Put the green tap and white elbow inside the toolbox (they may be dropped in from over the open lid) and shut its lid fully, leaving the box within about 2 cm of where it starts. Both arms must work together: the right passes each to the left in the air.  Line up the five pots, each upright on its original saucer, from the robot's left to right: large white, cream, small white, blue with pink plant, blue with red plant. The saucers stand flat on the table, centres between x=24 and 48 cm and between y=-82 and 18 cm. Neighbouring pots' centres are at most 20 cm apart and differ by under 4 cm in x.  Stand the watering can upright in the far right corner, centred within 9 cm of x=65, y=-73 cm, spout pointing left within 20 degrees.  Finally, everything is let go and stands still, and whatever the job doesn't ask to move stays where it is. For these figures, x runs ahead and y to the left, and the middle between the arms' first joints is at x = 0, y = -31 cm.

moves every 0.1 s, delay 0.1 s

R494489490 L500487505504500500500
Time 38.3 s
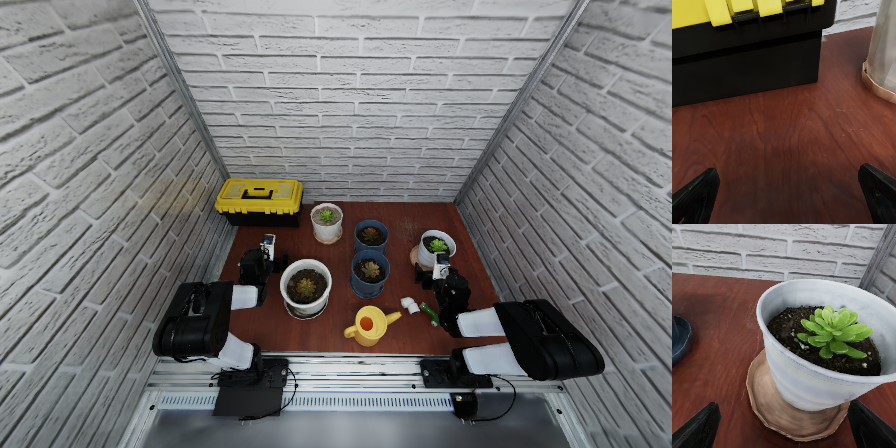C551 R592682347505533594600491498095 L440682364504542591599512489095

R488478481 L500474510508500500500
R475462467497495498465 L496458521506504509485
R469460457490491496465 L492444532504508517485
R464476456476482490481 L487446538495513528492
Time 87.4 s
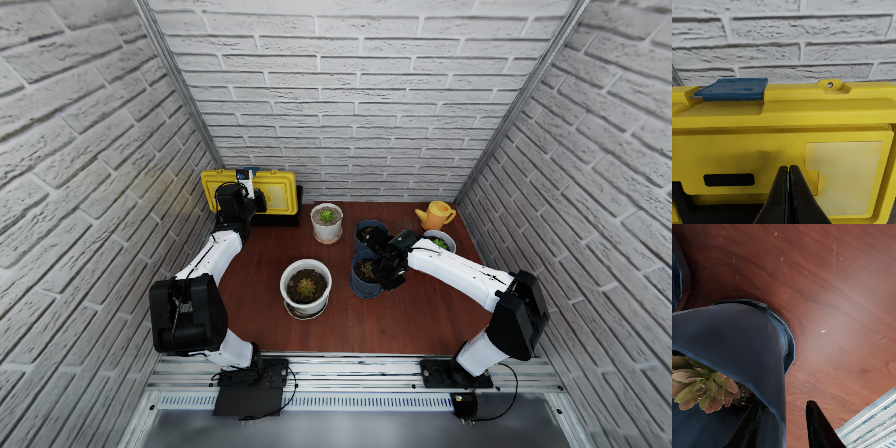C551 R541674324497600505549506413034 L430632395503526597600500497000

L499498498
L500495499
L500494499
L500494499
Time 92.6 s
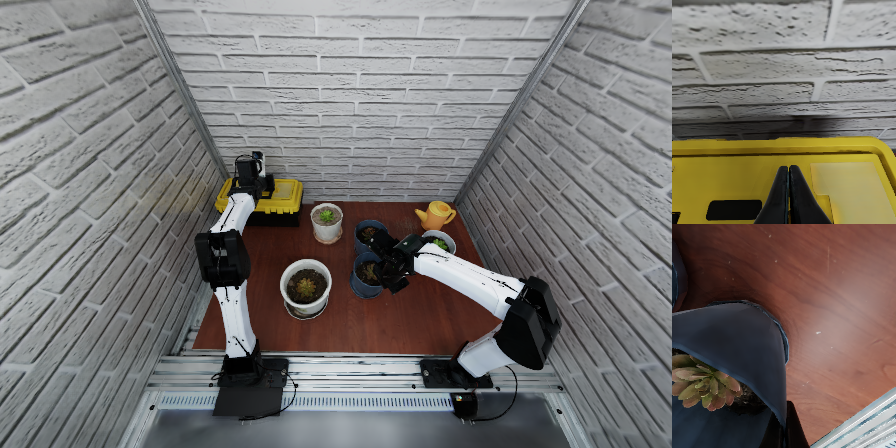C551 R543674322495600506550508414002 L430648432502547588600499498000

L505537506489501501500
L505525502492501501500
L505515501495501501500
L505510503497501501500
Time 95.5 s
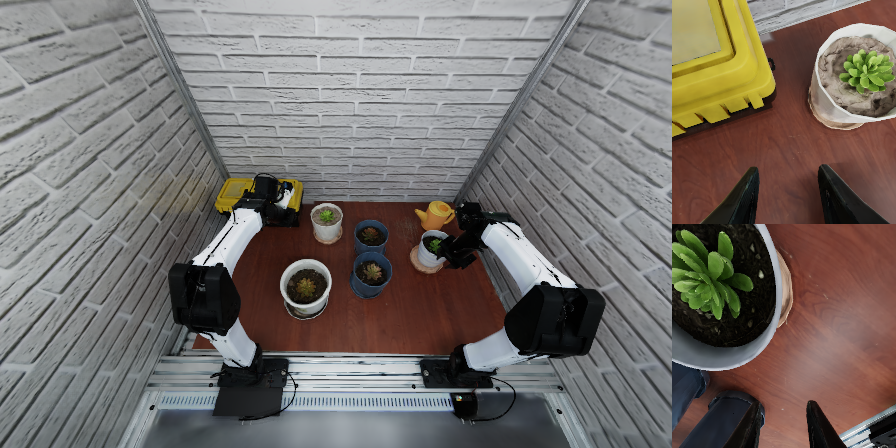C551 R603666342493599511558513419035 L463653373522582554592501461040

R540484539516483494500 L534504414487514507500
R532484536515486494500 L531507413487512509500
R519484529513489495500 L529508413487512511500
R510484525512491496500 L527508414487511511500
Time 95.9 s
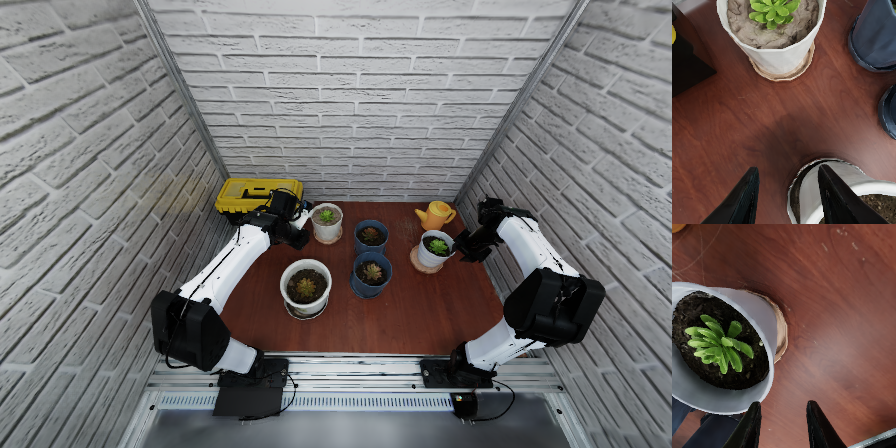C551 R612666347494599514564515425035 L476654351523588541584504446040

R504485521511493497500 L525508415487509512500
R503485519511495497500 L522509415488507513500
R503485519511496497500 L517509421489505513500
R503486519510496497500 L511509428490503512500
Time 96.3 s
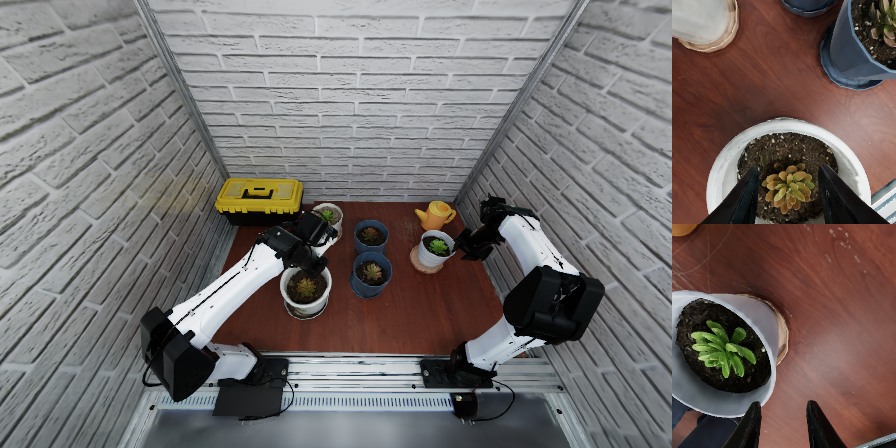C551 R613665348494599515567516427035 L490655325519594528571506430040

R503486517510497497500 L503508445492500510500
R502489513508498498500 L498506456493498509500
R501494506505499499500 L492504473495496506500
R500495502 L489502485497495504500
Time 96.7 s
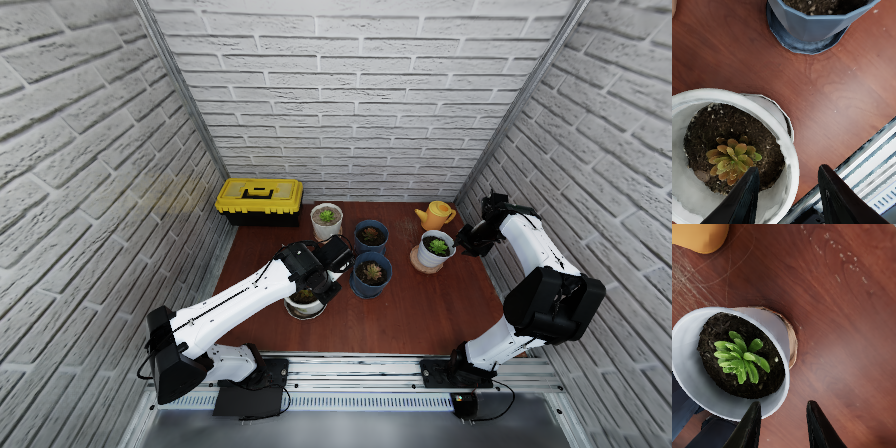C551 R614663352495597522569520430035 L495657310513597521566507425040

R499495500 L488501493498494503500
R499496498 L489500496499495502500
R499498498 L490500496499496502500
L491500496499496501500
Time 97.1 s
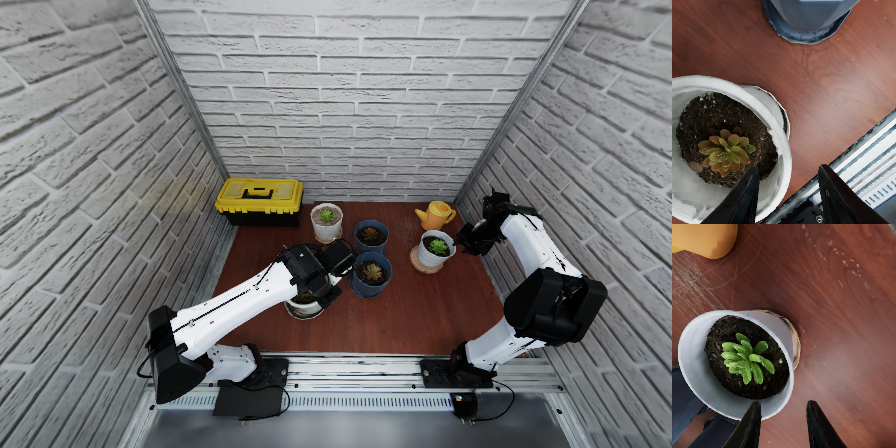C551 R614662352495597524569521431035 L494657310511597520568508427040

R499502498 L492500497500497501500
R500502498 L494500497
R500502498 L495500497
R500502498 L497500498
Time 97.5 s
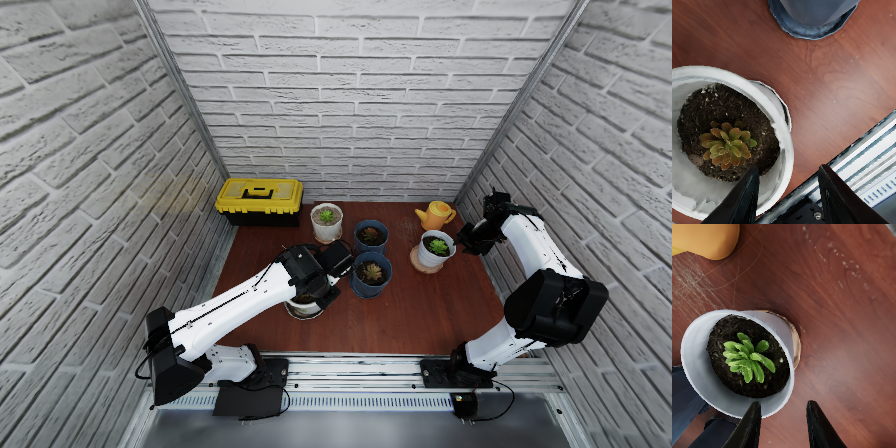C551 R614662352495597525569521431035 L492657309510597521569508428040

R499502499
R500502499
R500502499
R500502499
R500502499
R500502499
R499502499
R500502499
R500502499
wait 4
R501511501496500501500 L499511500497500503500
R503521503493499502500 L499521499494499507500
R503530504490499502500 L499530499492499510500
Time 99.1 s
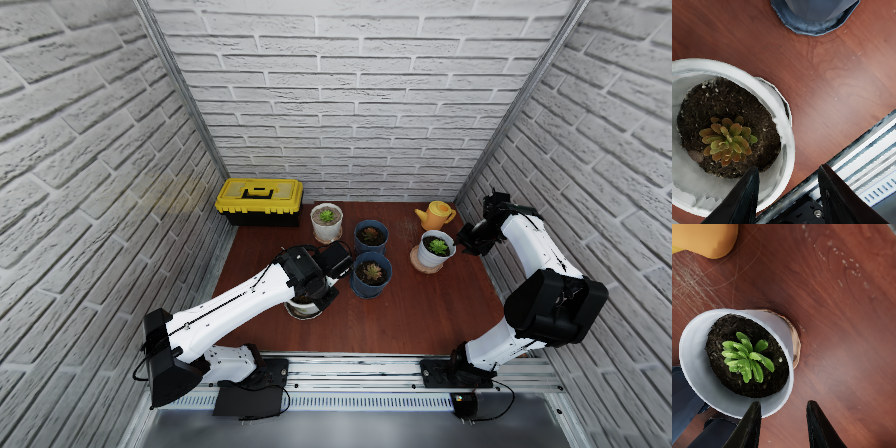C551 R614664352495597522569520430035 L491658308508598519569509428040

R502533505489499503500 L499534500491499511500
R502527505492499502500 L498532500491498511500
R501521506494498501500 L498528501492498509500
R501510507497498500500 L499519502495498506500
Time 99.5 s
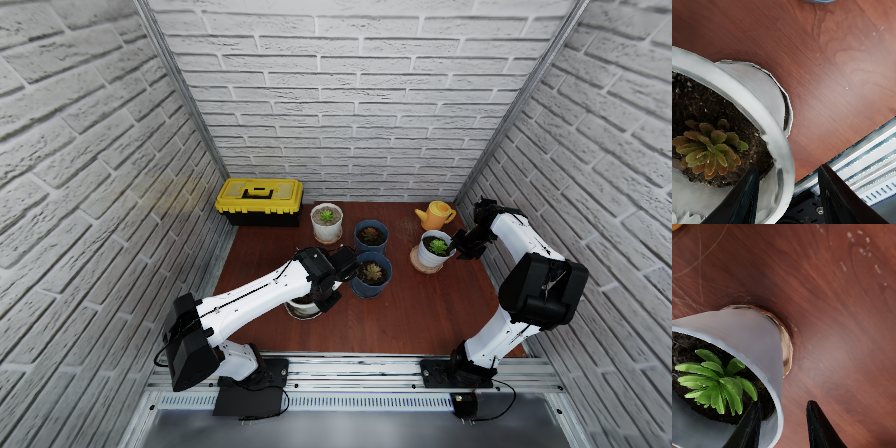C551 R614675352491599509568513428035 L491669308495599510568510428040

R501504507 L499511501497498503500
R502498507 L499505501
R503497507 L499503501
R503497507 L499503500
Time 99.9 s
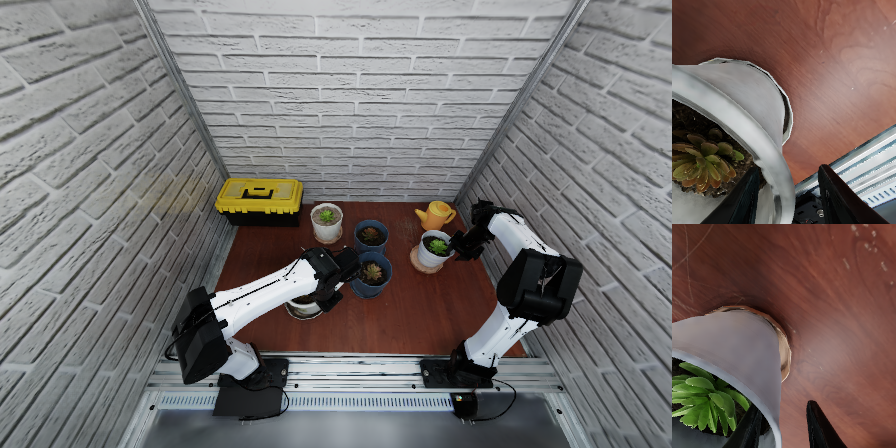C551 R614676352490599508568513428035 L491670309495599509568510428040

R502498506 L499503500
R502499504 L500503500
R501501502 L500503500
hold
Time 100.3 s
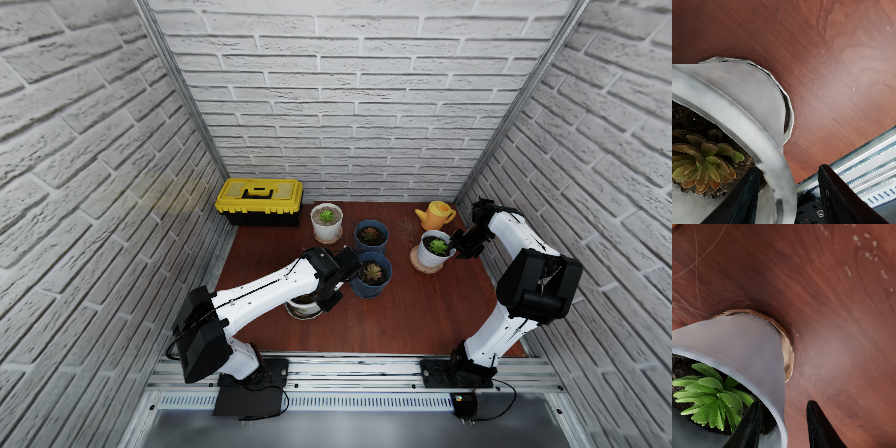C551 R614676354491599509569513429035 L491671309494599508569510428040

hold
hold
R500499500500500500465 L500499499500500500460
R500499500500500500465 L500499499500500500460
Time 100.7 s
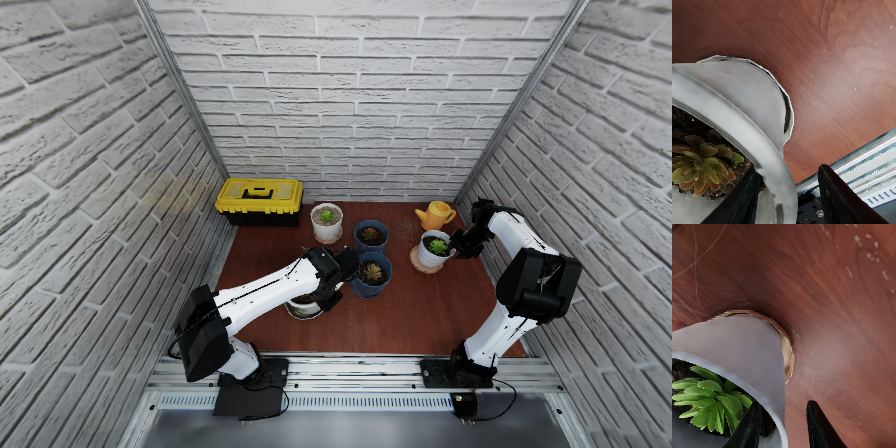C551 R614676354491599509569513429015 L491671309493599508569511429017

R500499500500500500485 L500499499500500500483
L501500499499501500489
L501499499499501500489
L501499499499501500489
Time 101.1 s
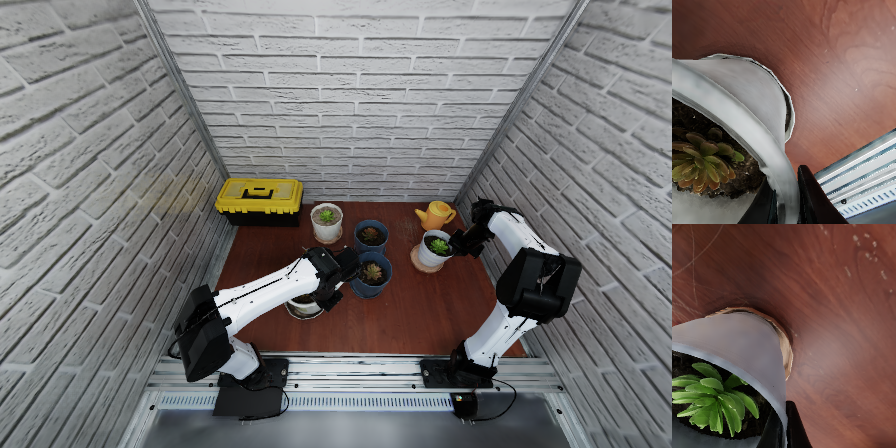C551 R614676353491599508570512429004 L491671309493599508570511429012

hold
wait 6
R499498499 L498498500
R498498497 L497496500
R494497493 L492496501
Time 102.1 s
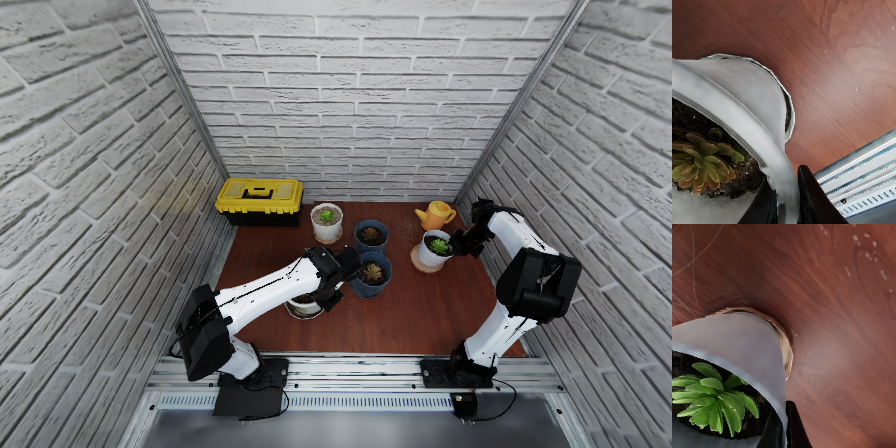C551 R614676353491599508570512429004 L491671309493599508570511429012

R489498488 L487496502
R482498477 L478496504
R476498467 L469497505
R470498457 L455498507
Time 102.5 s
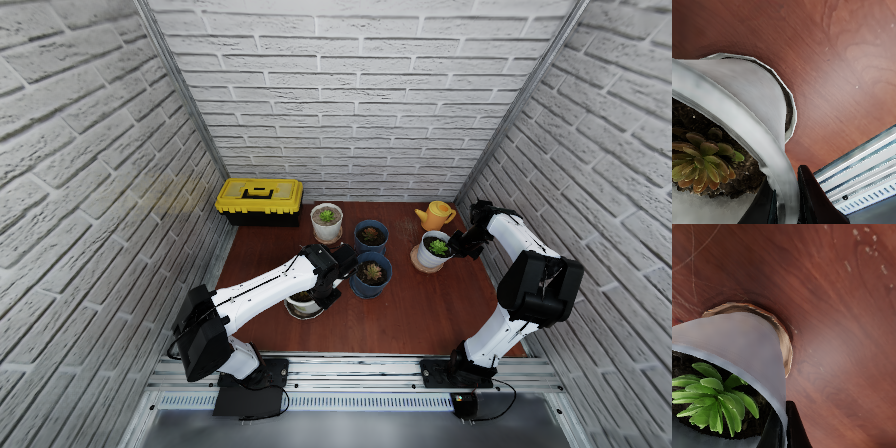C551 R611676349492599509570512429004 L488670310495600506570508429012

R469498452 L446499509502500502490
R469499450 L441499511503501502490
R471499449 L440499512503502503490
R472498450 L441498512504504503490
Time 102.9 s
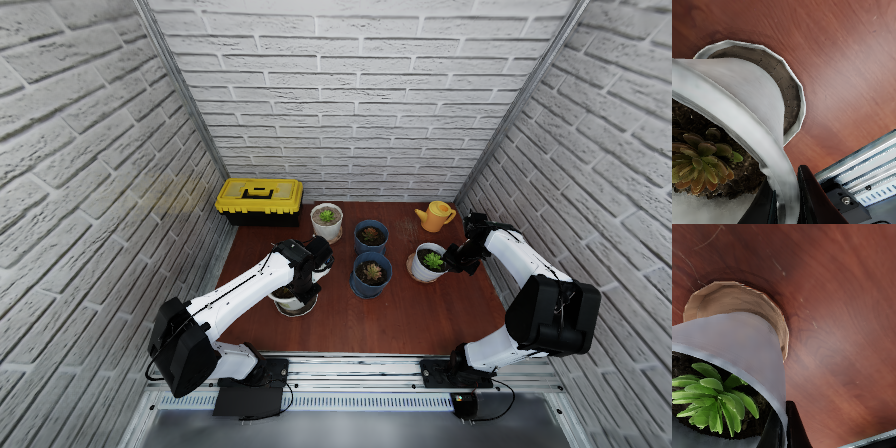C551 R601676333492599507571511430004 L471671314495600504572506431012

R472499451 L442498512504505503490
R472499451501503501496 L442498512504505503490
R471499450501503501496 L442498513504505503490
R470500451500503501496 L442498514505506503490
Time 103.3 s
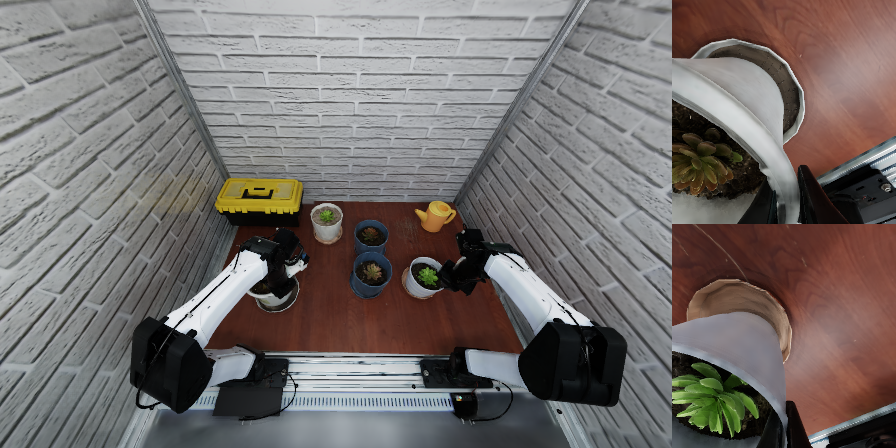C551 R592675318492599508571512431004 L453670317495600503573506432012

R469501451500503501496 L443498514505506503490
R467502452499504501496 L444498515505506503490
R466503453499505501496 L445498516505506503490
R464503457498507501496 L448498517505506504490
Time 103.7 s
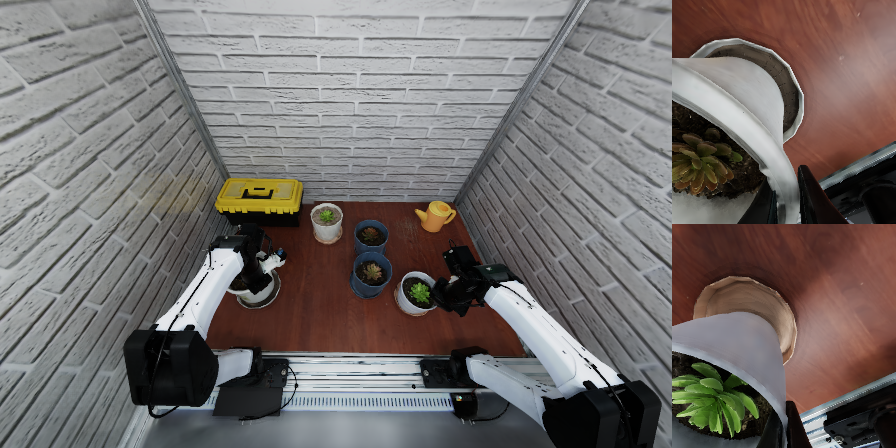C551 R580674303491599509574513434004 L435670320495600503573506432012

R462504460498508501496 L452497519505506504490
R460504467498510500496 L460497518505506503490
R459504472499511500496 L466497517505505503490
R457504480500513500496 L478497514505504503490
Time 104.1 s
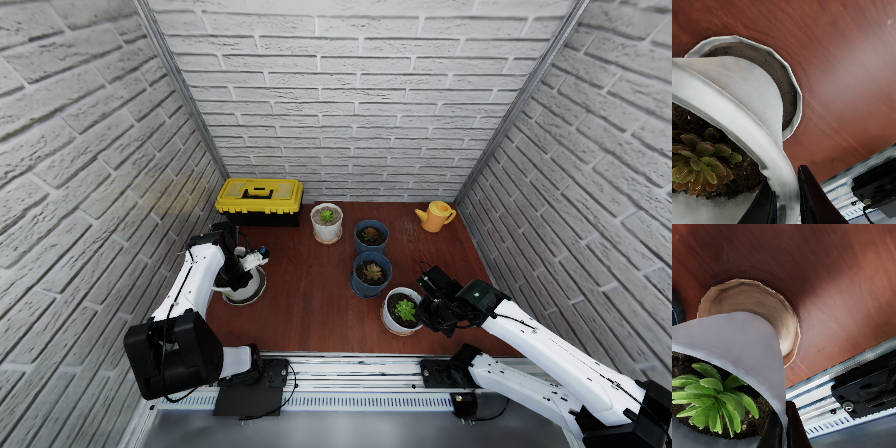C551 R565674290490599505577511437004 L422671322495600503571505430012

R453503489502513500496 L487497512505503504490
R446499500504513502496 L496499509505502503490
R441499504504511504496 L501501508505501503490
R440499509503510505496 L503502508505501503490
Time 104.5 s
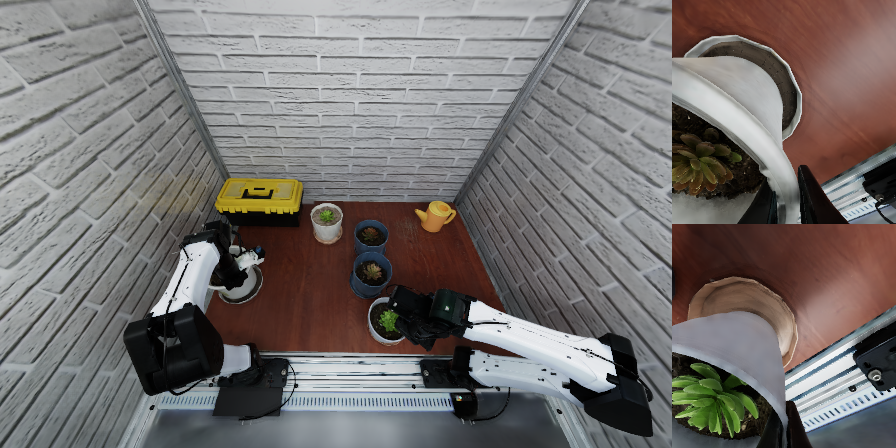C551 R550675285495600505574507433004 L420671322495600503570505429012

R440498512504508505496 L504502507505500503490
R441498516504506505496 L503502507505500503490
R441498519504504505496 L502502506505499502490
R443498525504503504496 L501502505505499502490
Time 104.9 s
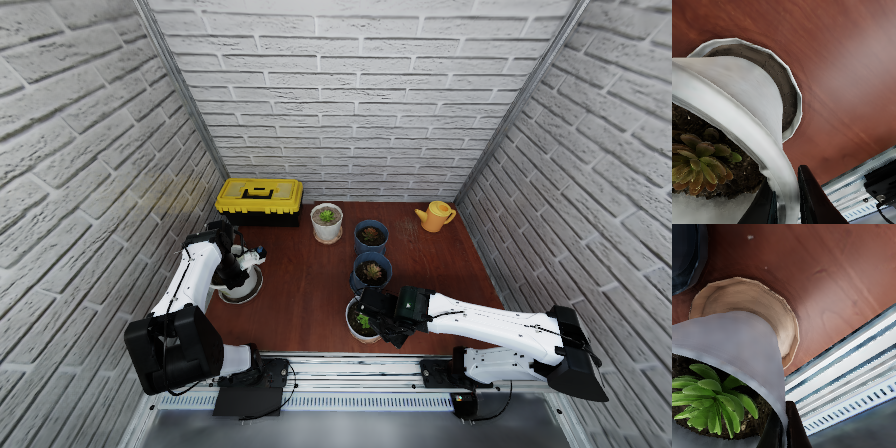C551 R530676289494600505571508430004 L421671323494600503569507428012

R445498528504502504496 L501502505505499502490
R449498534504501503496 L501502505505499502490
R455498538504501503496 L501501505504499502490
R463498545503501502496 L500501506504500501490
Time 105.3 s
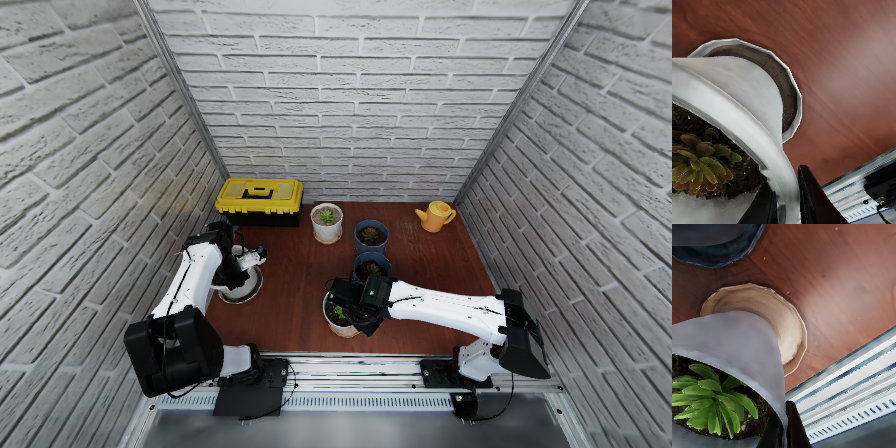C551 R514676297492600506570510429004 L421671323493600504569508429012

R470498549503500501496 L499500506503500501490
R478498553 L499500506503500501490
R485498554 L499500506
R493497551502498500496 L499500506
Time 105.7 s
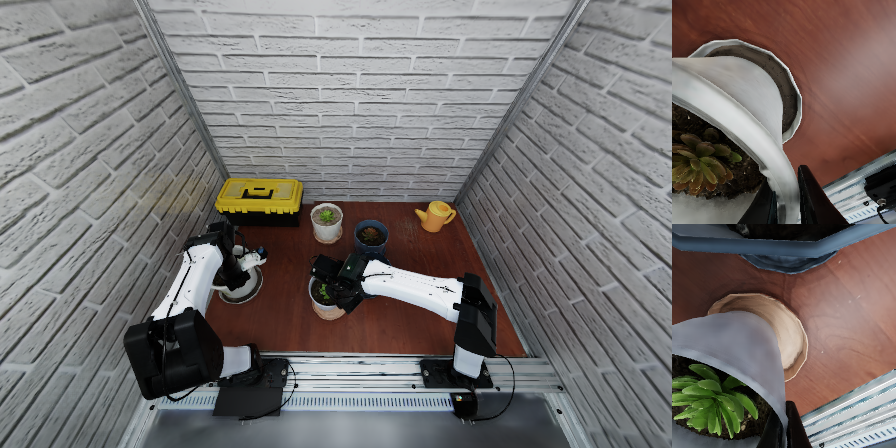C551 R504676313491599507568512427004 L421671323492600505569509428012

R498498547502497499496 L498500505
R501497537501497499496 L498500505
R502498530501496499496 L499500504
R502498517501497499496 L499500504
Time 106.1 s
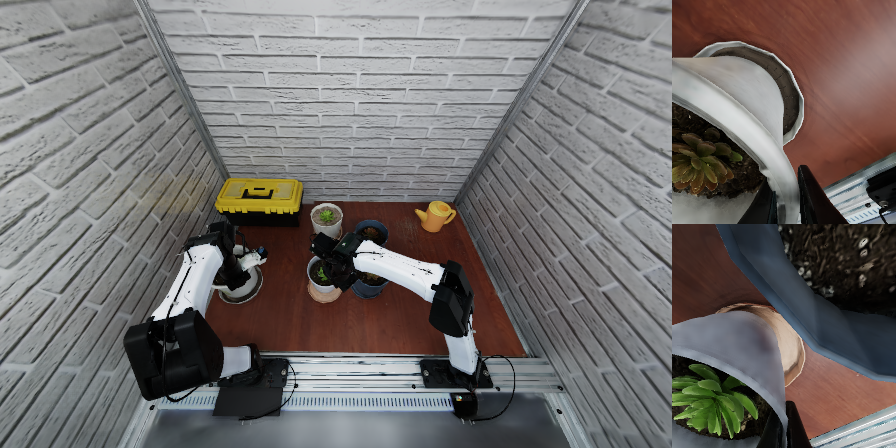C551 R503676327491599508567512427004 L421671323492600506569510428012

R502498508501497500496 L499500503
R502498498 L499500503
R501499492 L499500502
R501500490 L499500502
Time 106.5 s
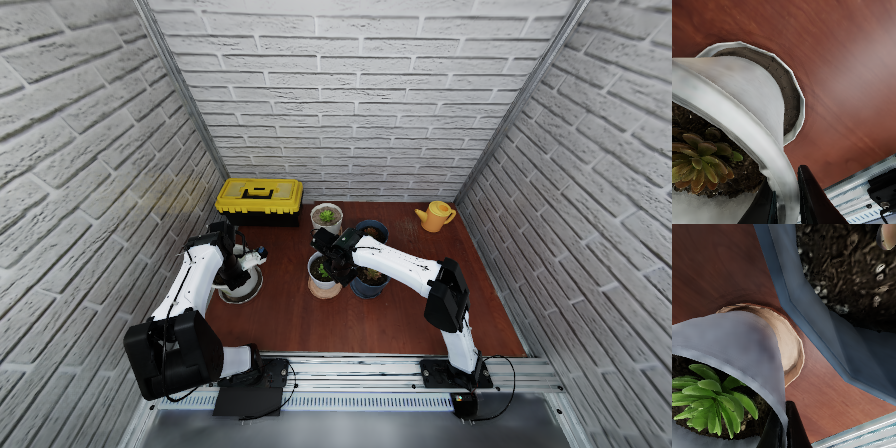C551 R503676329491599508568512428004 L421671324492599506569510429012

R503501489 L499500502
R502501490
R502501490
R502500491
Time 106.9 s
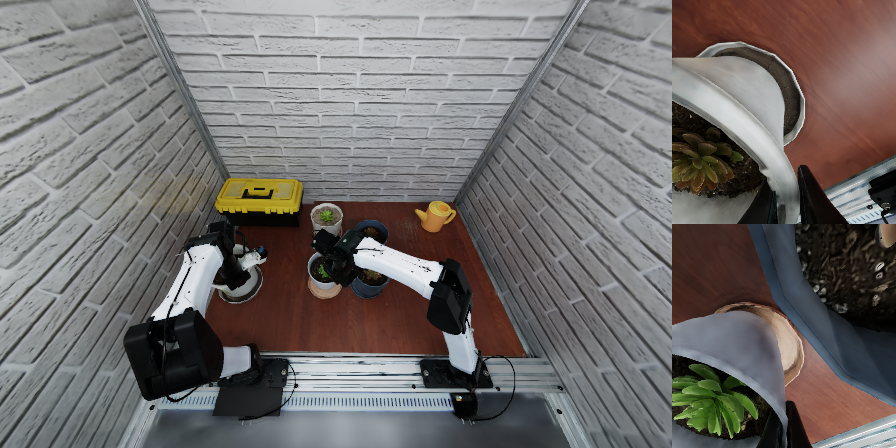C551 R503676328490599509569513429004 L421671324492599506569510429012

R502500492
R502501492
R502500492
R502500492
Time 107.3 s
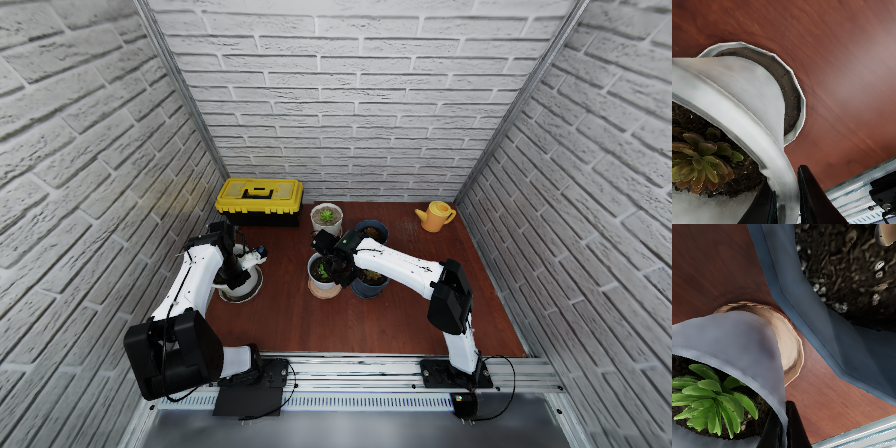C551 R503676328490599510569514429004 L421671324492599507569511429012

R501500494
R502500497
R502500499
hold
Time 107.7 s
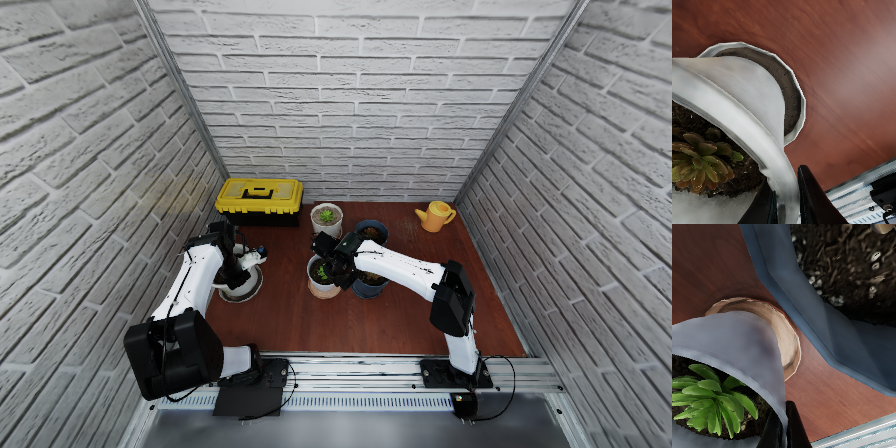C551 R503676327490599510569514429004 L421671324492599507569511429012

R502500500
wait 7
R502500500499500499524 L501500499500500500522
R502500500499500499524 L501500499500500500522
R501500500500500499518 L501500498499500499517
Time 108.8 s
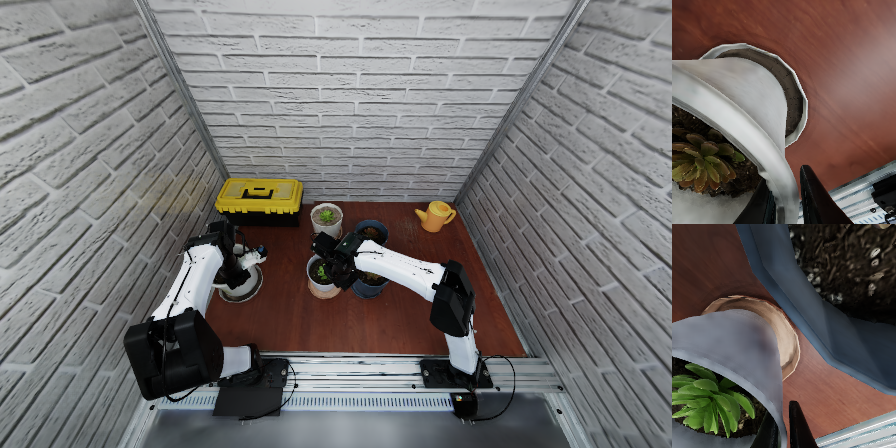C551 R503676326490599508569513429026 L420671327491599511569514429032

L502501491496500499500
R500499502 L503501489495500498500
R500500503 L504501489495500498500
R501485502503500503500 L504488490502500500500
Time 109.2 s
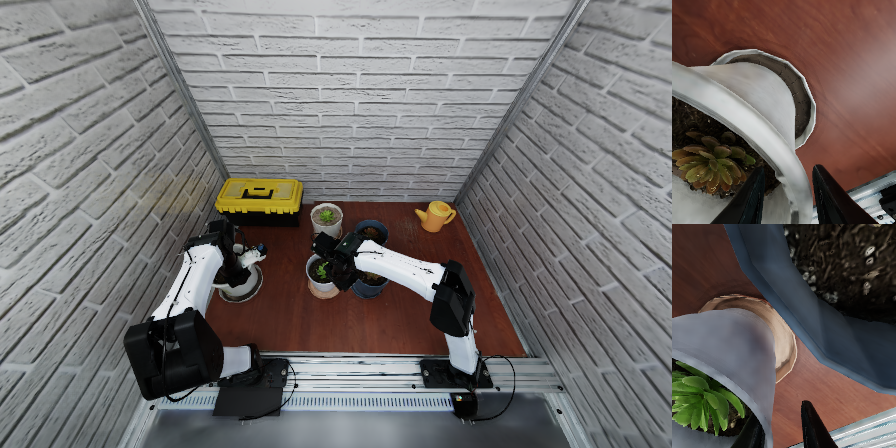C551 R504676326490599508569513429027 L420671326491599510569514429032

R503470501506500506500 L504474493510501502500
R520463515508500504506 L519467509514504500500
R537462529509500501506 L534466523514507497500
R555475547509500496500 L551480540508510491500
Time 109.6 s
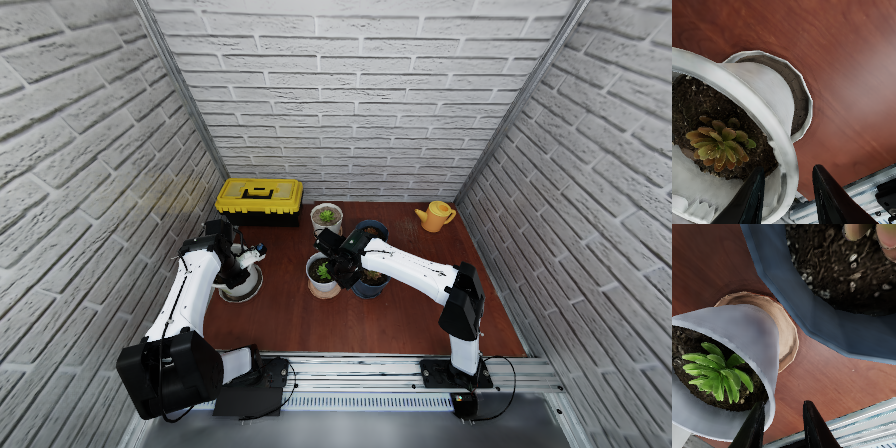C551 R507666327485598513568520429033 L425663327491598520566521428032

R565489558510500491500 L557491549504510487500
R567495559510498489500 L560500552503510486500
R566495557511496488500 L561500553504510485500
R561493553510495489500 L563497555509511485500
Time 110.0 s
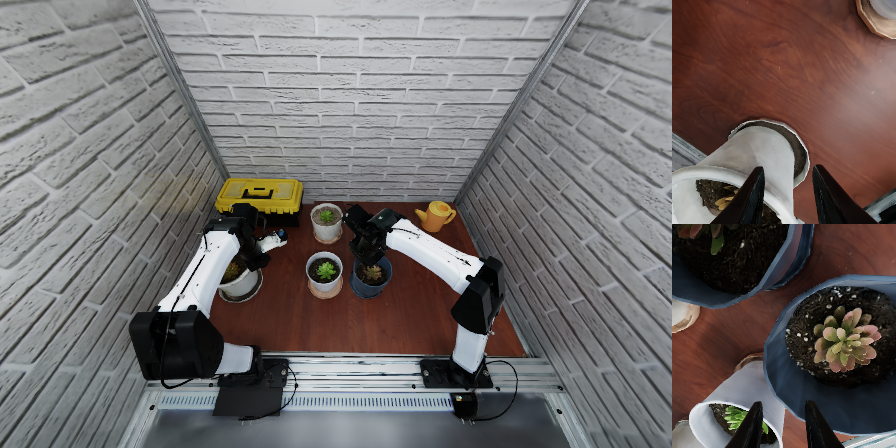C551 R529664346494598520566519427033 L443663342505598520557514419032

R556492550510495489500 L563494559512512484500
R543491542509495491500 L564494559513513484500
R532490536508495492500 L565493561512513483500
R516494525506495494500 L565493561512514483500
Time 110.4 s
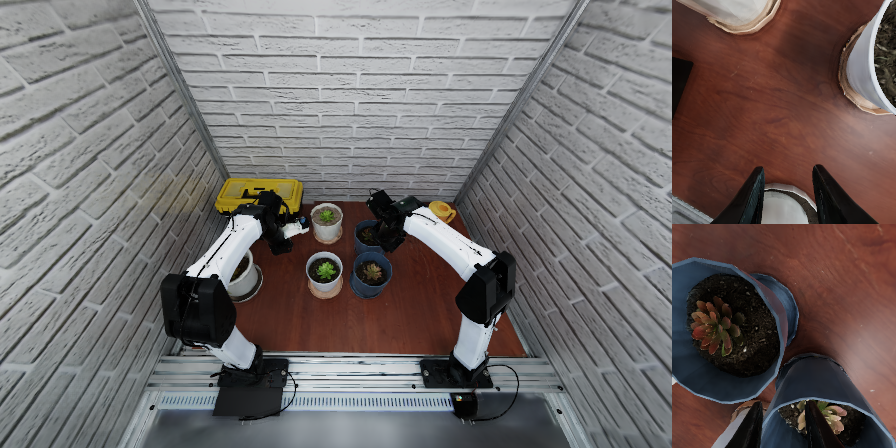C551 R546661358502597525567518428033 L462663358522594526546513412032

R507499517504496496500 L566492560511515482500
R501505511502497497500 L561493553509514483500
R500506509502498497500 L556492548508514485500
R499506509502498497500 L546493537507512488500
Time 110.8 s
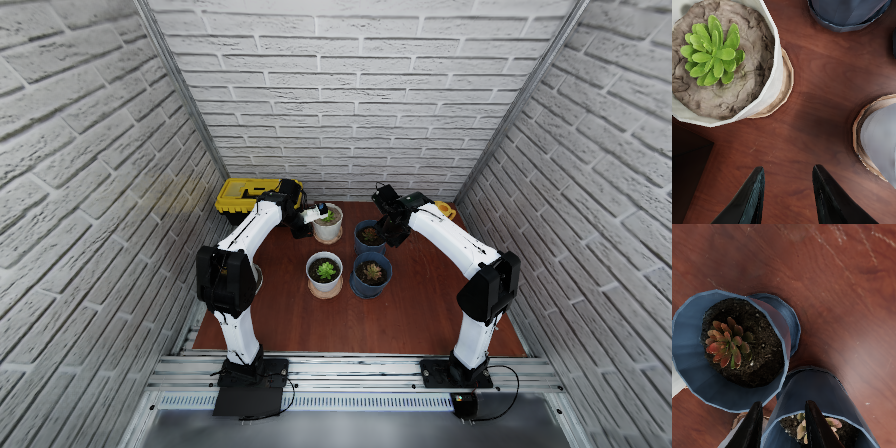C551 R548659360503596527569518430033 L482663377540587528536513408032

R499506509502498498500 L537493529506511490500
R499506509 L524494516505508493500
R498503508 L515495508504506495500
R498501506 L509497503503504497500
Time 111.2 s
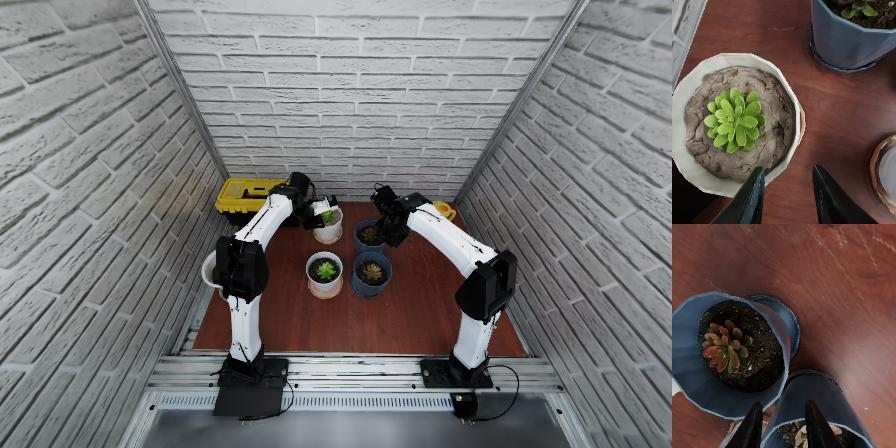C551 R548661361504596528571517432033 L488662382546584528532513406032

R499499504 L507497503503503497500
R499499502 L507497503503503498500
L506497503503503498500
L505498503502503498500
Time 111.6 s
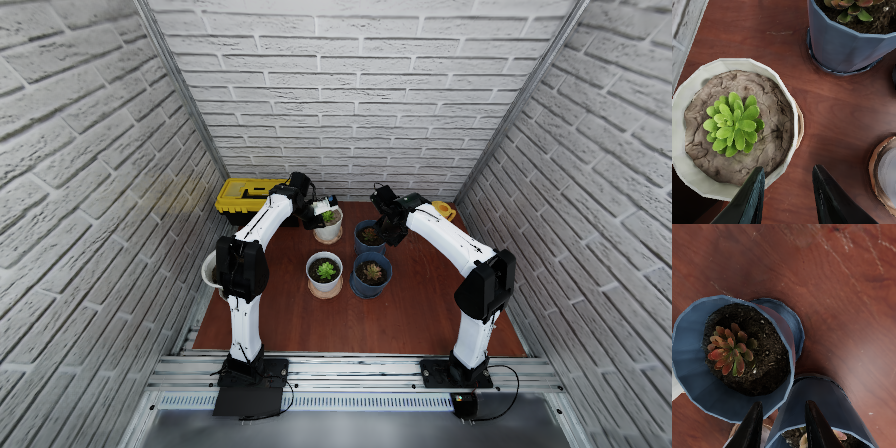C551 R548661362504596529571518432033 L489662382548583528531514406032

L504498503
L503499502
L501500502
hold
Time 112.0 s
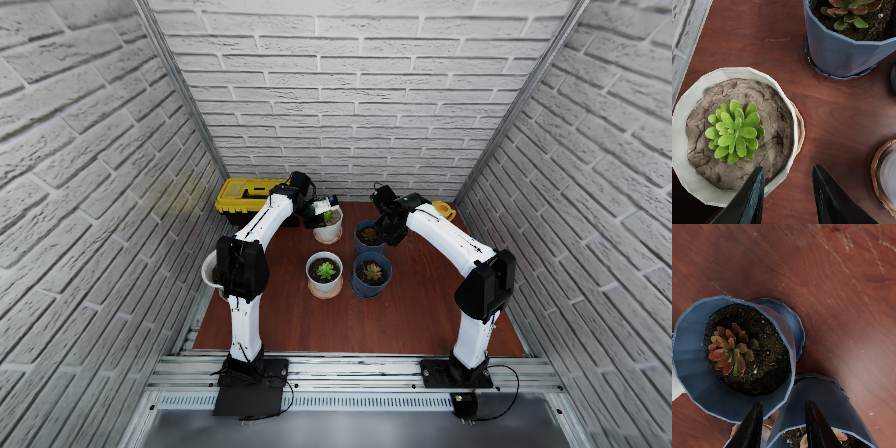C551 R548661362504596529571518432033 L490662383549582528529514405032

hold
hold
hold
hold
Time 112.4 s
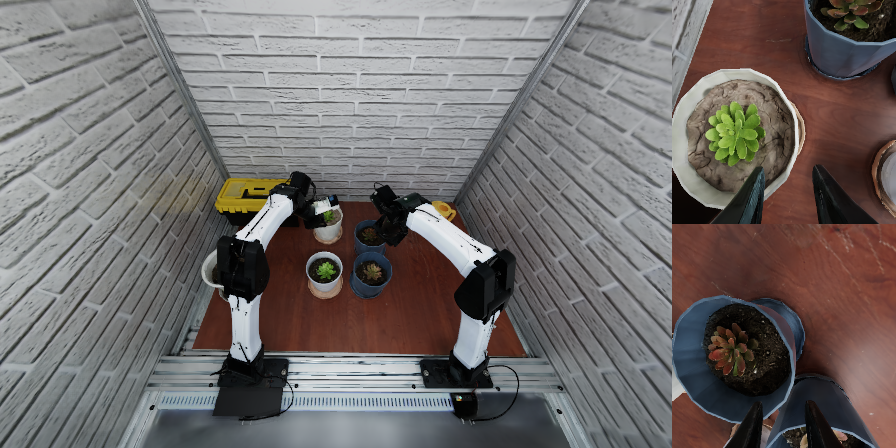C551 R548661362504596529571518432033 L490662383550582528529514405032

hold
R504509503497501498500 L507508500499500501500
R507518507495501497500 L514516499498501501500
R509527508493502496500 L518523501497502501500
R510532506492502496500 L518527502496502502500
R508529504492501496500 L514526505496501502500
R505526503493500497500 L511522507497500502500
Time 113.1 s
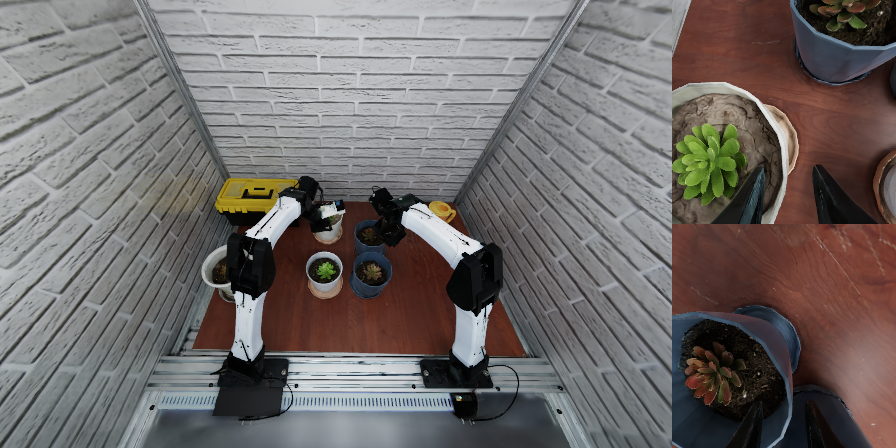C551 R550670365508597522570510429033 L497670383550584522524511404032

R503516502496500498500 L506512505
R502508500 L502505503
hold
L498499502
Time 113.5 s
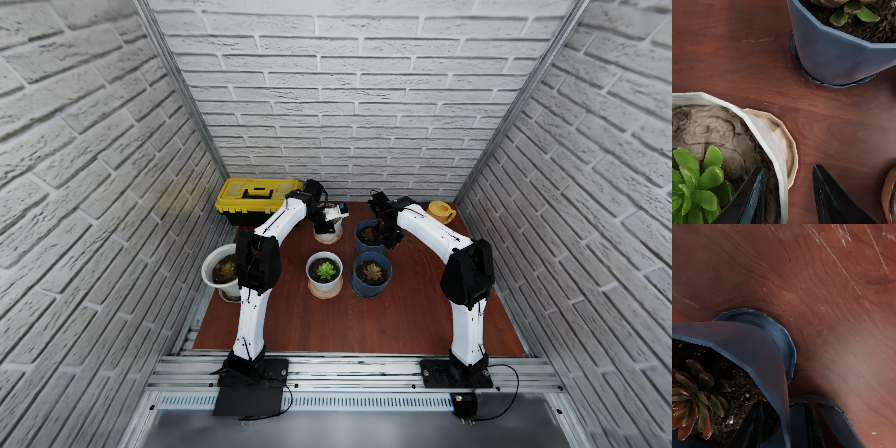C551 R550674365510598519570507428033 L499674384550584520523510403032

L498499501
L498500501
L498500501
L498500501
L498500501
